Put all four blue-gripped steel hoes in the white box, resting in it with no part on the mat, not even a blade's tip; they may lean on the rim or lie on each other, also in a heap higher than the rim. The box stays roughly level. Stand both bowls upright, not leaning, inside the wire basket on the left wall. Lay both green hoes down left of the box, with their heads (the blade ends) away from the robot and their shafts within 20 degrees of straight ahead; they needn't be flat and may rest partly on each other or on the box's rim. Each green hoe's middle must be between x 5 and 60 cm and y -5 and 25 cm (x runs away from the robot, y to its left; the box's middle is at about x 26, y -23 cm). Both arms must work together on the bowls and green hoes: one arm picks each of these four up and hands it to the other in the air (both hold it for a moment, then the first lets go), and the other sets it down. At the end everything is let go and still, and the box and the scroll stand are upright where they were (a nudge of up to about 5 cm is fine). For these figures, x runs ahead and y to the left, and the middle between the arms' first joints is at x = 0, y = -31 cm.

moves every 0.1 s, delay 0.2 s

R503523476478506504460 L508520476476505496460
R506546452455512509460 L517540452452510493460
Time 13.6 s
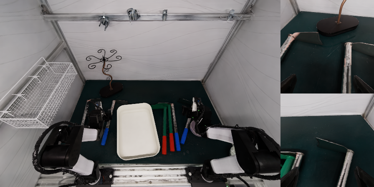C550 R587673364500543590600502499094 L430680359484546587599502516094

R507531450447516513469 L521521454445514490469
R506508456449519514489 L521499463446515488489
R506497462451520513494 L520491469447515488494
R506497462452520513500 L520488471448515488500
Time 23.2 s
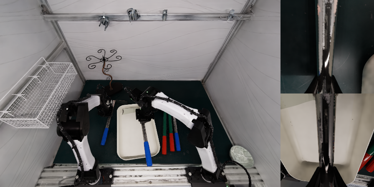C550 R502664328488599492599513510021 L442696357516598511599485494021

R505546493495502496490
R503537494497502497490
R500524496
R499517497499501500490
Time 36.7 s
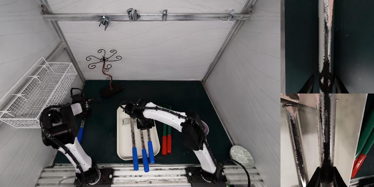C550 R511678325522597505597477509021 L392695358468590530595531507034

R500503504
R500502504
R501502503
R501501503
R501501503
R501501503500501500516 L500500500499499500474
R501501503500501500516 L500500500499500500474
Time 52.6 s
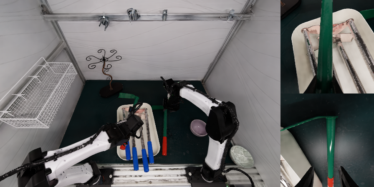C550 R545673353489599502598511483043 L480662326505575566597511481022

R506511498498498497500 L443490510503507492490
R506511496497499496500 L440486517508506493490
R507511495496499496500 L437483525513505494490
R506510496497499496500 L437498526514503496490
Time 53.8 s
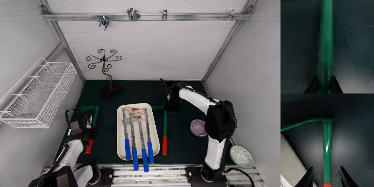C550 R547676354492600501599508485043 L420688325494582557600500510022

L507481522514508499490
L508483518512508498490
L509485517511508498490
L508487514509507498490
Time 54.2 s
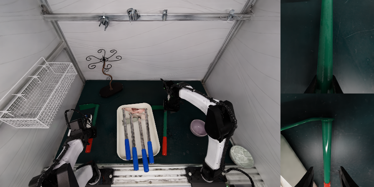C550 R547676354492600501598508485043 L419687328494579561600501508022

L507489511507506498490
L506492507505504498490
L504495504503502498490
L502497502
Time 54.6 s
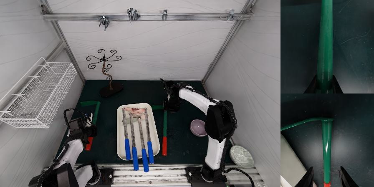C550 R547676354492600501598508485043 L420685331498575566600500503022

hold
hold
hold
hold
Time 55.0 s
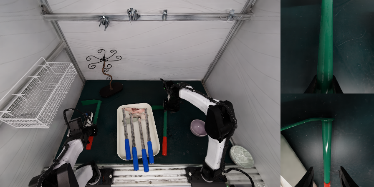C550 R547676354492600501598508485043 L421684332500574568600499501022

R497511504502500501500 L497505504502499502490
R495524508504500502500 L495511509504499503490
R495534506503500502500 L496522506501499502490
R495538504502500501500 L499532500497499500490
R494531504 L500529497496499500490
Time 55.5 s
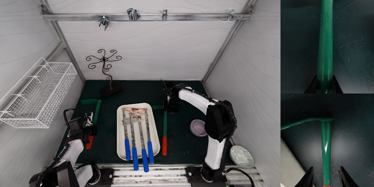C550 R547680353492600500599508485043 L421685333500572569600500501022

R494523505502500501500 L499523497497499501490
R495516505503501501500 L499516498498499501490
R495512505 L498513499
R496510502502501501500 L499510498
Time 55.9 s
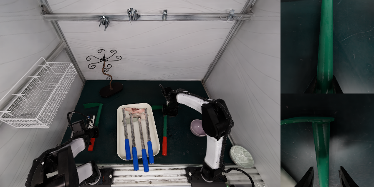C550 R548690353493600499599507485043 L421694332501575566600498501022

R496508502 L499509497
R496506502 L499507496
R496504501 L499507496497499501490
R497503500 L500508495497499500490
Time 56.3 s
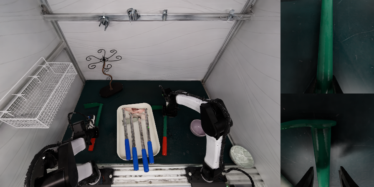C550 R548692353492600500599508485043 L421695333501574567600498501022

R497503500 L500508495496499500490
R497502500 L500507495497499500490
R497500500 L500505496
R497500500 L500503497
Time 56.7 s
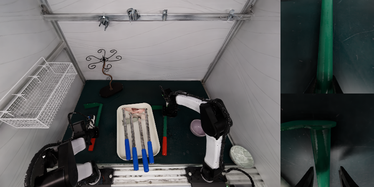C550 R547693353492600501598508484043 L421695333500575566600498502022

L500502498
hold
hold
hold
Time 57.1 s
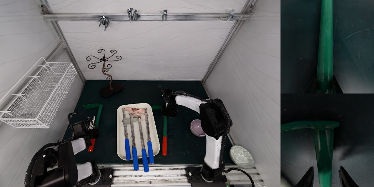C550 R547693353492600501598508484043 L420696332500575566600499502022

R501500500499500500465 L500501499499500500540
R501500500499500500465 L500501499499500500540
R500500500499500500482 L508497481489500496527
R502500500499500499487 L516496459478500491500
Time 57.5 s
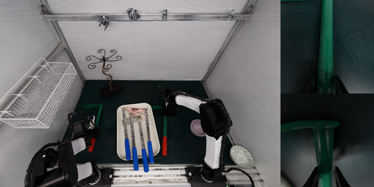C550 R546694354491600501598509484025 L420695333499574567600500502047

R502500500499500499487 L511466463480498493500
R502500500499500499487 L506445469484496495500
R507486490495500497490 L507434475488492498500
R512473480490499495490 L509433475490489500500
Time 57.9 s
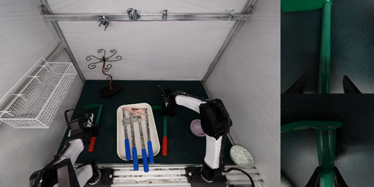C550 R546693354491600501598509484023 L421687331499575566600499502061

R511449483491501496490 L532452472491490500500
R507429490494502499490 L548465472492492501500
R491414507503506505490 L567486471492498501500
R480408517510510510490 L570497472493499502500
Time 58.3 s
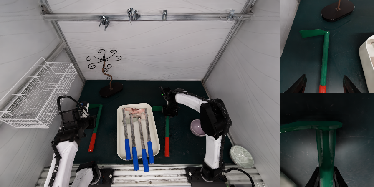C550 R549688351497600494599502484023 L427654333495569572600503504061

R460421506511511513490 L570502474494500504500
R444436493511511515490 L568503476495501507500
R437455477507507515490 L565500480497500508500
R436462471506505515490 L564497483499499509500
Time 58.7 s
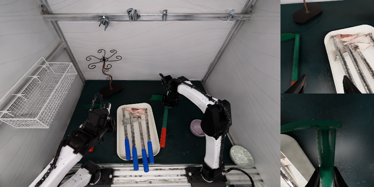C550 R542668358492600503597508476023 L460649326509569571599503485061

R452464480507504515490 L563497484500498508500
R467464488508504513490 L562498484501497508500
R480467496508504512490 L557499483501497508500
R488470500507503510490 L554501484501497508500
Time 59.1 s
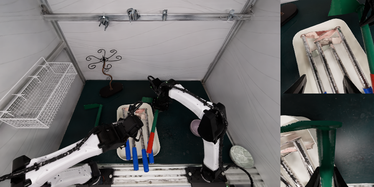C550 R525665349487599503596513475023 L490649320515572568596507472061

R492472501506502510490 L544500489502498505500
R492472501506501509490 L535499493503500503500
R492472501506500509490 L512510508503498504500
R492472501506500509490 L498520521503496506500
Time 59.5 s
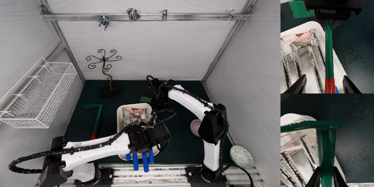C550 R524664348486599504595515472023 L514649315518572567594507467061

R493473501506500509490 L489528525502495508500
R494479501505500507490 L484534525501496511500
R496488501503500504490 L484531518500497511500
R498498501 L487526512500499511500
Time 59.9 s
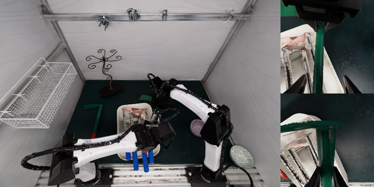C550 R522659348480598508594521472023 L518652320519570569595505470061

R499504501 L487521507499499510500
R499505501 L486519504498499510500
R499505501 L485517502498499510500
R499505501 L485517500498499510500
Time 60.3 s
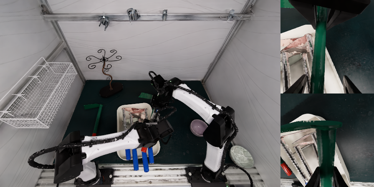C550 R522656348477597510593525473023 L518656324516570570596506471061

R499504501 L485516498498500510500
R499504501 L485516497497500510500
R500504501 L485516497497500511500
R500504501 L485515497497499510500
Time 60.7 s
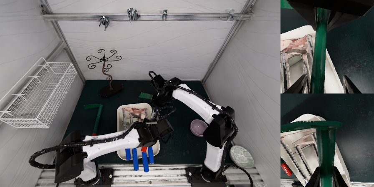C550 R522656348477597510593525473023 L518657325516569570596506471061

R500503501 L485514497498499510500
L487511498498499508500
L491506499499499506500
L495501500
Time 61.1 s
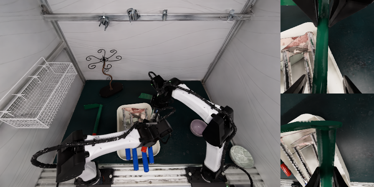C550 R522657348478597509593524473023 L516660325513572569595511471061

L498499501
L500497502
L501496502
L502496502
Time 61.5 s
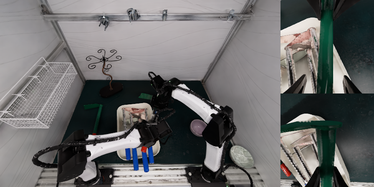C550 R522657348478597509593524472023 L514662324509573568595515471061

L502497501
L502497501
L502497501
L503497501
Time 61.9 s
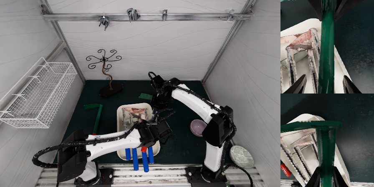C550 R522657348478597509593524472023 L513661324508573568595516472061

L503497500
L502497500
L502499500
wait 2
L501500500500500499460
L501500500500500499460
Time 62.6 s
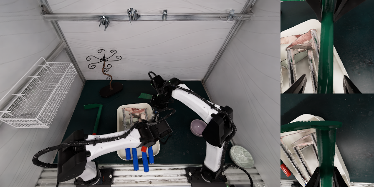C550 R522657348478597510593524473023 L514661324509572568595515472061

L501500500500500499465
L500500500500500499486
L500500500500500499487
L500500500500500499487
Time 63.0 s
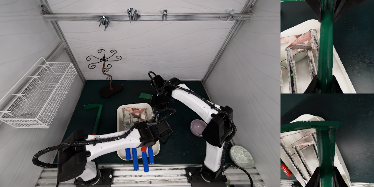C550 R522657349478597510593524472023 L514661325509572568595515472022

hold
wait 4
R500500500500500500517
R500500499500500500517
R504485496500497500513
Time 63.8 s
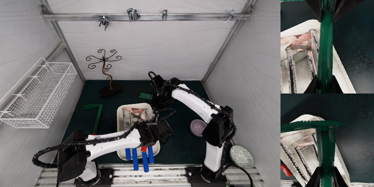C550 R522657349478597510593524472024 L514661325509572569595515472022

R509472493500494499500 L500495502
R537469494501495497500 L500493503
R564478495502498495500 L500493503
R588497483499501489500 L488493507502500499490
